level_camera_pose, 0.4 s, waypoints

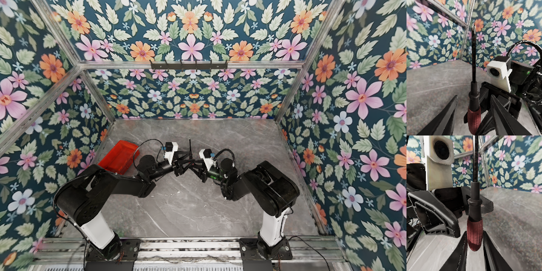R -54 670 367, -92 7 39, 39 30 87, 22. L -62 626 381, 91 -1 42, 40 -29 -87, 53. Camera 804, 0 77 63, 100 0 0
R486668342408507539539530587022 L484657345591499542540471413053

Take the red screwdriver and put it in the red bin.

R486667342408507539539529587000 L485657346591498542540470413053
